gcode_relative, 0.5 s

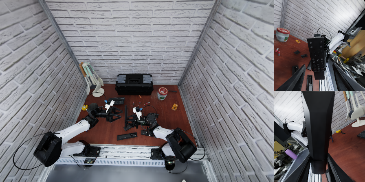R 186 -13 223, 5 100 5, 83 -1 -55, 40. L 210 34 267, 0 -100 -1, -86 0 51, 70. Camera -112 -102 932, 63 2 -77, 3 -100 -1

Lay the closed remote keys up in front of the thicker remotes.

T1 G91 G1 X0.2 Y0.2 Z0.0 A0.0 B0.0 C-0.2 S30.3
T2 G91 G1 X0.0 Y0.0 Z0.0 A0.0 B0.0 C0.0 S70.0
